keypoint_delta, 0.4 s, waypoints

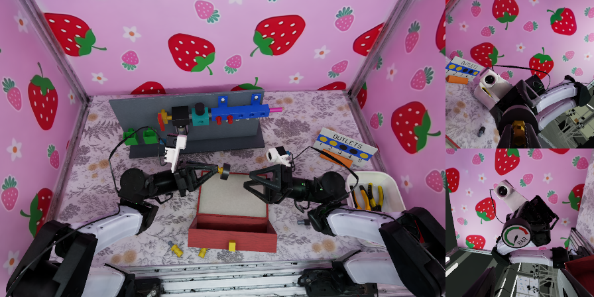R 80 631 313, -98 -16 10, -16 99 3, 62. L -19 603 330, 96 -16 21, 3 -70 -71, 10. Camera 874, 1 84 55, 100 -1 0

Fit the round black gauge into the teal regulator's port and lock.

R496493504504491501499499505 L502502500500508509500493495
